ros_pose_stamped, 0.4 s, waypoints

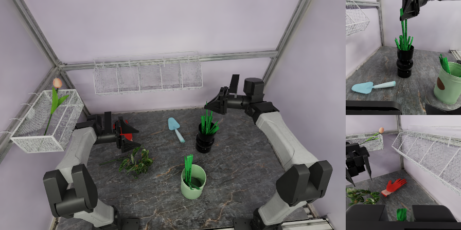R 415 -99 320, 34 92 -20, 93 -36 -6, 5. L 317 217 221, 26 -95 -18, -96 -27 2, 74. Camera -96 43 858, 66 1 -75, 0 -100 -2
right_pose: {position: {x: 0.4148, y: -0.0989, z: 0.3201}, orientation: {x: -0.651, y: -0.420, z: -0.508, w: 0.377}}
right_gripper: {position: 0.0049}
left_pose: {position: {x: 0.3170, y: 0.2168, z: 0.2213}, orientation: {x: 0.613, y: -0.460, z: 0.507, w: 0.394}}
left_gripper: {position: 0.0740}

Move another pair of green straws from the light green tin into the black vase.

right_pose: {position: {x: 0.4106, y: -0.1056, z: 0.2770}, orientation: {x: -0.620, y: -0.421, z: -0.539, w: 0.384}}
right_gripper: {position: 0.0029}
left_pose: {position: {x: 0.3172, y: 0.2167, z: 0.2222}, orientation: {x: 0.616, y: -0.461, z: 0.504, w: 0.392}}
left_gripper: {position: 0.0737}
